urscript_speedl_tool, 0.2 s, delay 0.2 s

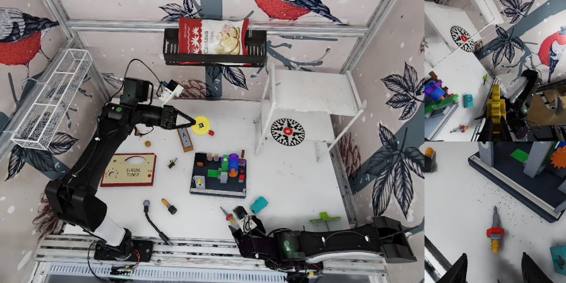R 92 867 202, -46 65 60, 80 1 61, 57. L -64 568 435, 97 23 -3, 18 -83 -54, 8. Camera 932, 0 84 54, 100 0 0

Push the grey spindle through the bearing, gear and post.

speedl(in_tool([-0.004, -0.002, 0.000, -0.01, 0.02, 0.02]), a=5) # right
rq_move(99) # right
speedl(in_tool([0.000, 0.000, 0.000, 0.00, 0.00, 0.00]), a=5) # left
rq_move(255) # left
